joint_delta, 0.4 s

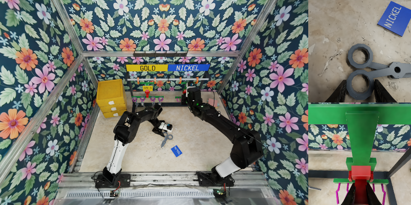R joints 24 91 74 -11 19 12, 467 -160 251, 89 3 -46, 3 -100 -1, 16. L joints -34 128 91 -50 40 85, 296 -18 18, -33 -55 -77, -87 50 2, 39. Camera -117 68 886, 63 -1 -77, -1 -100 0

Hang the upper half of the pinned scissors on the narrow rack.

R500502492507499502487 L495440522461487483488
